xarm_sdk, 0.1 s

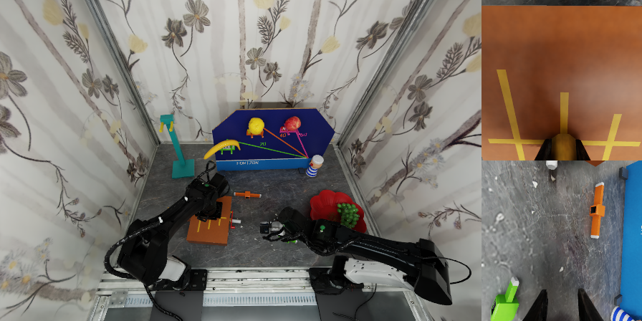R 189 -81 124, 53 33 -78, 82 0 57, 28. L 226 201 103, 8 5 -100, -8 -100 -5, 22. Camera -119 86 912, 63 -2 -78, -1 -100 1
right.set_servo_cartesian([188.5, -80.9, 124.3, 144.0, -15.6, 101.3])
right.set_gripper_position(247)
left.set_servo_cartesian([225.5, 200.8, 103.3, -176.9, -4.5, -4.8])
left.set_gripper_position(195)

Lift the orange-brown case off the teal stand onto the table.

right.set_servo_cartesian([188.5, -80.9, 124.3, 144.0, -15.5, 101.3])
right.set_gripper_position(241)
left.set_servo_cartesian([218.0, 200.5, 89.2, -178.8, -1.0, -1.8])
left.set_gripper_position(0)
